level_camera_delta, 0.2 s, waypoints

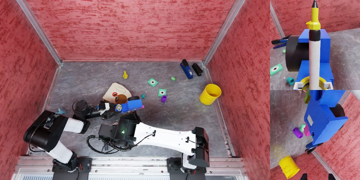R -1 673 272, 19 62 76, -42 -65 63, 20. L -98 765 350, 98 3 20, 18 23 -96, 36. Camera 924, -1 85 52, 100 1 0

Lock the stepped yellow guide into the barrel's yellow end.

R490495509493517524501 L498500501500499500464
